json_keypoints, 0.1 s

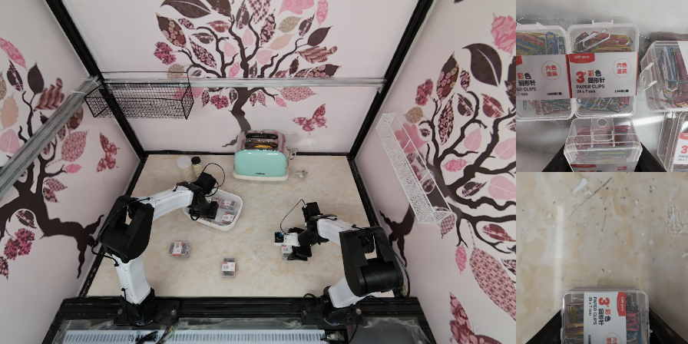R 211 -185 22, -2 49 -87, 100 1 -1, 68. L 360 151 36, 21 -4 -98, -16 -99 1, 49. Camera -117 -63 890, 64 0 -77, 0 -100 0
{"right": {"points": [213.8, -244.2, 126.0, 167.5, -185.6, 22.3, 255.2, -184.3, 21.0]}, "left": {"points": [335.8, 156.7, 153.4, 354.9, 117.7, 36.4, 366.0, 185.3, 35.8]}}

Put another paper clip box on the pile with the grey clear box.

{"right": {"points": [213.8, -244.2, 126.0, 174.3, -185.5, 22.3, 248.3, -184.4, 21.1]}, "left": {"points": [335.8, 156.7, 153.4, 356.3, 126.5, 36.3, 364.5, 176.5, 35.8]}}
